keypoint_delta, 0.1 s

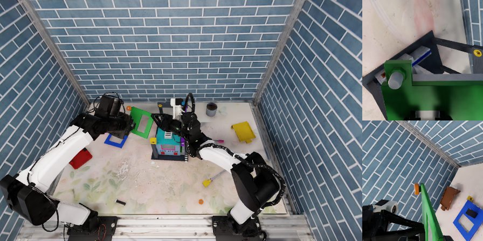R -119 583 494, -84 0 55, 34 78 52, 32. L -235 625 477, 24 79 57, 34 -62 71, 28. Camera 875, -1 78 63, 100 2 0

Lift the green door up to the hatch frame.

R487508505497501496501508500 L511502493512518468529483508
